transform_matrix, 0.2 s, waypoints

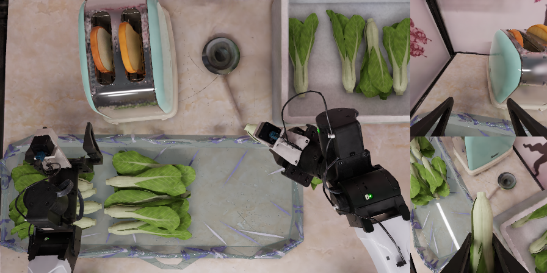R 381 -114 194, 27 48 -84, 89 -46 2, 32. L 410 328 145, 93 9 -36, 10 -99 2, 94. Camera 366 10 953, 4 3 -100, 0 -100 -3
right matrix: 0.380 0.886 0.266 0.381 0.748 -0.464 0.475 -0.114 0.545 0.018 -0.838 0.194; gripper: 0.032
left matrix: 0.361 0.100 0.927 0.410 0.053 -0.995 0.087 0.328 0.931 0.018 -0.364 0.145; gripper: 0.094

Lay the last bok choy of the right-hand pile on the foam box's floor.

right matrix: 0.630 0.626 0.459 0.459 0.517 -0.780 0.353 -0.163 0.579 0.015 -0.815 0.191; gripper: 0.028
left matrix: 0.360 0.101 0.928 0.410 0.053 -0.995 0.087 0.328 0.931 0.018 -0.363 0.145
